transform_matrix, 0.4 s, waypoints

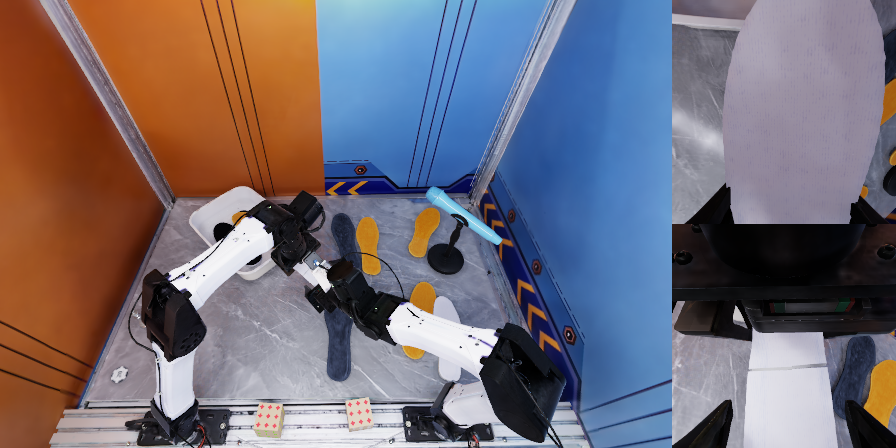R 298 -14 177, 72 50 -49, 66 -71 25, 81. L 355 41 175, 29 -7 -95, 66 -71 25, 66. Camera -129 -56 878, 65 0 -76, -1 -100 -1
right matrix: 0.226 0.660 0.717 0.298 0.500 -0.710 0.496 -0.014 0.836 0.246 -0.490 0.177; gripper: 0.081
left matrix: 0.692 0.660 0.291 0.355 0.703 -0.708 -0.068 0.041 0.162 0.252 -0.954 0.175; gripper: 0.066

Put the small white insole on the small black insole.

right matrix: 0.235 0.653 0.720 0.286 0.497 -0.717 0.488 -0.022 0.835 0.243 -0.494 0.182; gripper: 0.082
left matrix: 0.691 0.659 0.298 0.356 0.705 -0.706 -0.073 0.041 0.162 0.261 -0.952 0.178; gripper: 0.045
